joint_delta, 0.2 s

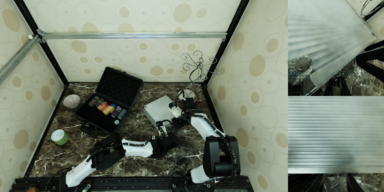R joints 3 86 55 -37 -12 -27, 329 -258 83, 34 23 -91, 52 -85 -3, 36. L joints -74 138 93 5 -39 -66, 288 -224 40, 79 -37 -50, -5 -84 55, 13. Camera -120 -54 892, 64 -1 -77, -1 -100 1

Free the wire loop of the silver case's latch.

R497515486519500502496 L500500500506502504487
